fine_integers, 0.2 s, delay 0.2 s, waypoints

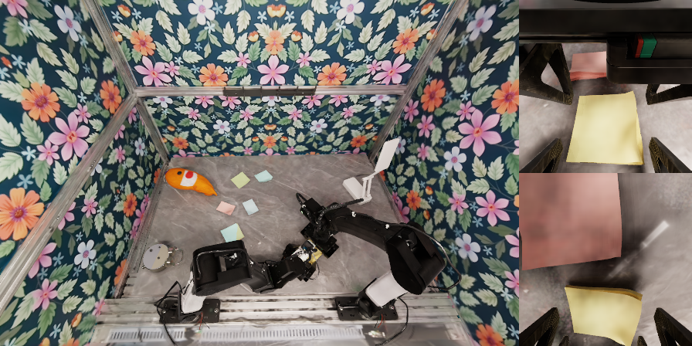R 211 -164 36, -1 0 -100, -76 -65 1, 89. L 177 -120 30, 58 -67 -46, -76 -66 1, 83. Camera -122 62 893, 64 0 -77, -1 -100 -1
21106,-16384,3637,28472,-13063,-186,8908,17731,-12012,2998,21515,-9743,13063,8291

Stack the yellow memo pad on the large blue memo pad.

21509,-16189,2237,28546,-13090,-71,8514,17403,-11745,1119,21617,-10161,12862,8184
